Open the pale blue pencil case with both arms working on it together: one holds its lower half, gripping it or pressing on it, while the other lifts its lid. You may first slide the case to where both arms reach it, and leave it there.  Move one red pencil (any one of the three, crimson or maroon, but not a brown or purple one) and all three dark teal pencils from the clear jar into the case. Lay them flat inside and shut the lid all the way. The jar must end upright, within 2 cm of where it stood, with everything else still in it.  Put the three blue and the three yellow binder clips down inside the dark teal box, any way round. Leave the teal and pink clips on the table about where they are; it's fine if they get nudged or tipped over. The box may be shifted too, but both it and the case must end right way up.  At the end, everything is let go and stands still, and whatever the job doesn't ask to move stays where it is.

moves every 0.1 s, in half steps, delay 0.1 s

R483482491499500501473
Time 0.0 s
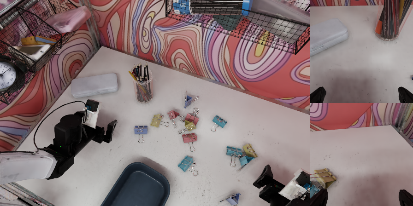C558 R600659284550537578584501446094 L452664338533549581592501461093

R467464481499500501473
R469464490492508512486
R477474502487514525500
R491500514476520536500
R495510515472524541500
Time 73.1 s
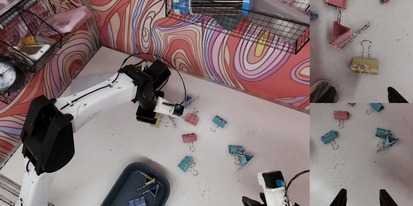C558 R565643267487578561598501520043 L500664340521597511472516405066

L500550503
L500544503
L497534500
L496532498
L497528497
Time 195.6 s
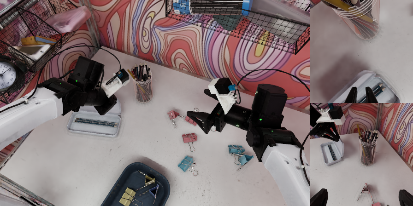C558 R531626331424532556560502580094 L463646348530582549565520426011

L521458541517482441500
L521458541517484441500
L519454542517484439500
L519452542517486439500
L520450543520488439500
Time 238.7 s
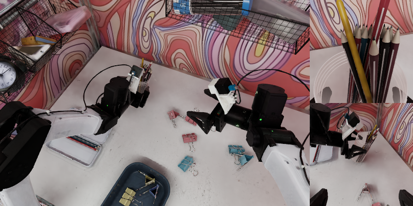C558 R531626331424532556560502580094 L484651369533539586589516458078

L534432526531500453490
L531432523529500455490
L529430517529502463490
L526430514527504470490
L524430511524504476490
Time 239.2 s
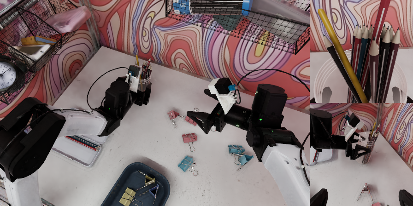C558 R531626331424532556560502580094 L485652372535529589592506462078

L522432510522504477490
L521434508522504480490
L521436508521504481490
L519440507519504483490
L515446508518504487490
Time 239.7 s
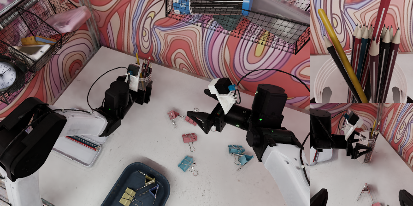C558 R531626331424532556560502580094 L487649372537525590592503461078

L510454508516502488490
L507462507513500491490
L503474506509500495490
L501486504
hold
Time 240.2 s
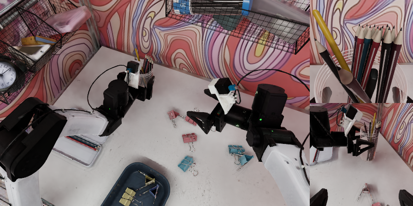C558 R531626331424532556560502580094 L488643373539515591592500460078

hold
L499506499
L499504499
L499504499
L499504499
L499504499
L499504499
L499504499
L499504499
L499504499
L499504499
hold
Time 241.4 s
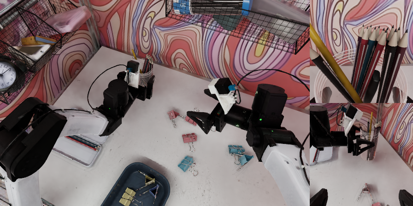C558 R531626331424532556560502580094 L489643373540515591592500460078

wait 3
L500500500506500497490
L500498500510500496490
L500496500515500492490
L499500499517500492490
L497500497519500491490
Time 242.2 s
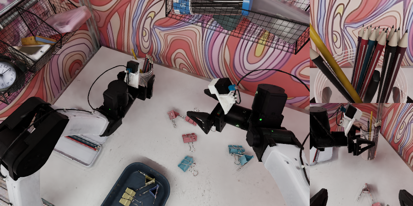C558 R531626331424532556560502580094 L489642373540512591592500460078

L497496497522500491490
L499490499523500490490
L499486499525500488490
L497488497519500491490
L497490497513500494490
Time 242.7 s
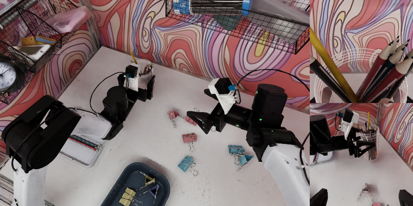C558 R531626331424532556560502580094 L489643374540501592592500460078

L496490496510500496490
L497494497506500497490
L497502497
L497506497
L497506497
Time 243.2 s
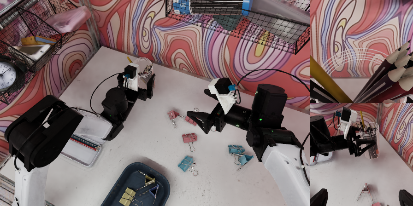C558 R531626331424532556560502580094 L489640374540495592592499460078

L499508499
L499506499
hold
hold
hold
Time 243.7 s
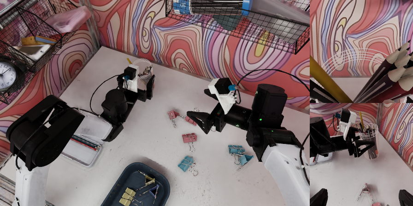C558 R531626331424532556560502580094 L489641373540495592592500460078

hold
L500504500490508507490
L500510497477518513490
L502514496468528518490
L497502494467532517490
L497494497478540512490
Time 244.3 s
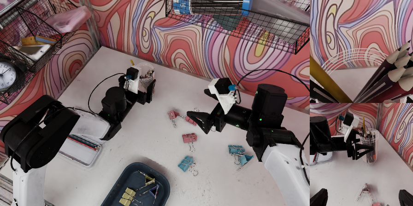C558 R531626331424532556560502580094 L490646372548508587588501452078

L503502494487548506490
L510508493491554502490
L513502494496558501490
L519502494500560500490
L519510491500560500490
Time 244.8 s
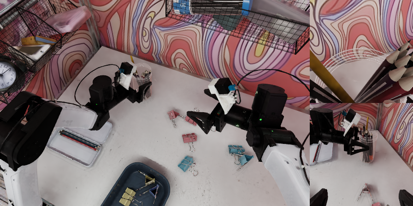C558 R531626331424532556560502580094 L488648373569516571572499431078

L516510488499548501490
L515512487497548500490
L513508488497548500490
L510504493497540500490
L505504493496526501490
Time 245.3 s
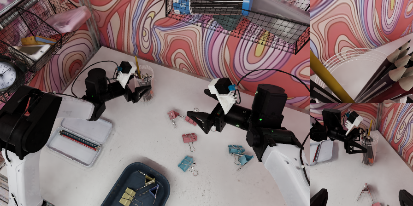C558 R531626331424532556560502580094 L490650372586515549549499413078

L503500492496516501490
L503500494497510500490
L501498501497506500490
L500498503
L498498504
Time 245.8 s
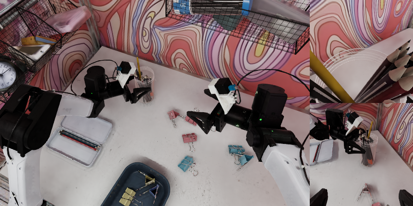C558 R531626331424532556560502580094 L490651371590515541542499409078

L497500506
L496500504
L497500503
hold
hold
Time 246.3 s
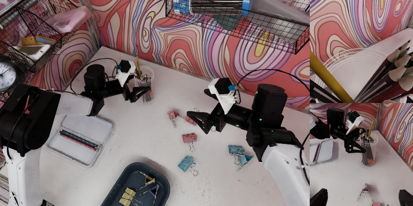C558 R531626331424532556560502580094 L490651371590515540541498409078

hold
L496502501
L493506501
L491510502
L493514501
L497516500
L499512499
L500512497
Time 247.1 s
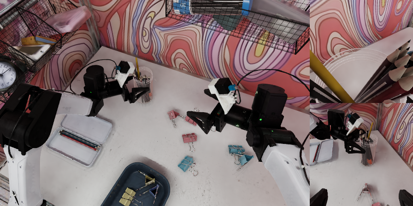C558 R531626331424532556560502580094 L489653372590516540541497409078

L499514499
L499518499
L499522499
L499522499
L499522499
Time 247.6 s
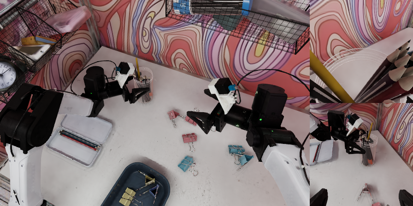C558 R531626331424532556560502580094 L489653372591514540541499409078

L497522500
L496522498
L496520498494498503490
L500500500500500500490
hold
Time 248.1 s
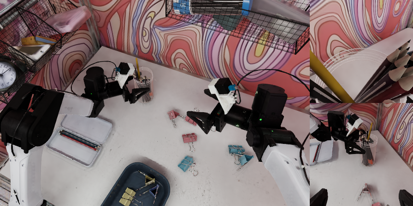C558 R531626331424532556560502580094 L489653372591513540540500408078

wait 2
L500500500500500500517
L500500500500500500517
L500500500500500500512
L500494500
L500494500
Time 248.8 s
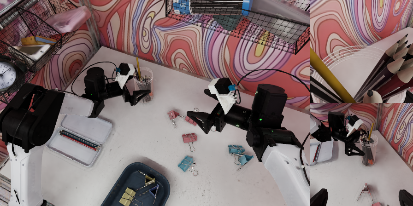C558 R531626331424532556560502580094 L489654371591513540540499408093

L500494500
L500494500
L500494500
L500494500
L500494500
L481492493
L461490484
L445488475
L441476467
L445458466509504498500
L449452465510506496500
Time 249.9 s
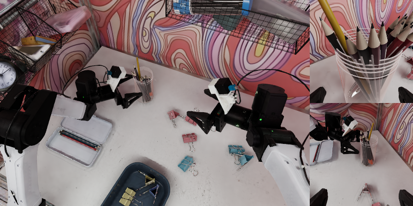C558 R531626331424532556560502580094 L480656369589516542543496410093

L469460472509506498500
L466438469507508499500
L458412463504508499500
L465422467504506499500
L479448476501506499500
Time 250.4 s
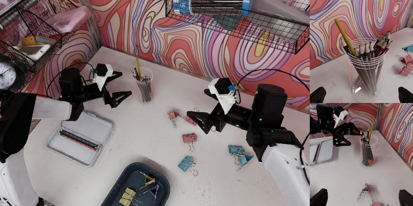C558 R531626331424532556560502580094 L471645366590513542543500410093

L500494479494506500500
L507518481490506501500
L508516482492506500500
L506512483493506501500
L504510486494504500500
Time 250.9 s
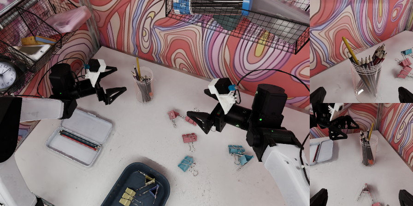C558 R531626331424532556560502580094 L468641365590512542542501409093

L503504492
L502500496
L501496499
L500494500
L500494500
L500494500
L500496500
L500496500
L500494500
L500496500
L501494501
L501496501
L501494501
L501494501
L501496501
hold
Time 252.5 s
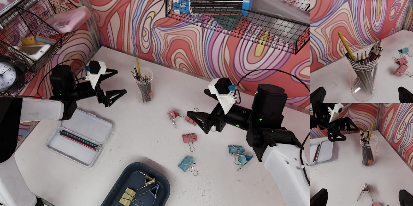C558 R531626331424532556560502580094 L468642363591513540541499409093

hold
L506496486499484501460
L510494472497468503460
L515492462496454504460
L513488472497446503460
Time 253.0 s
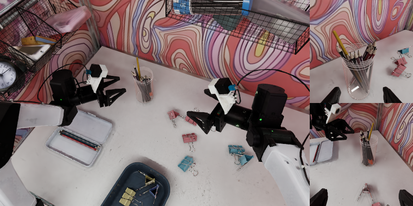C558 R531626331424532556560502580094 L470642358588514546546498411049

L505490485497438503466
L498496491496434504485
L495498494496430504500
L493498498496428504500
L493500501493428504500
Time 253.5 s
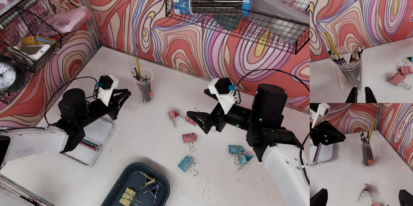C558 R531626331424532556560502580094 L477639349571518568570499428009

L491504502493426504500
L493510504491426505500
L493516504490426507500
L494510511490428507500
L492508518491432505500
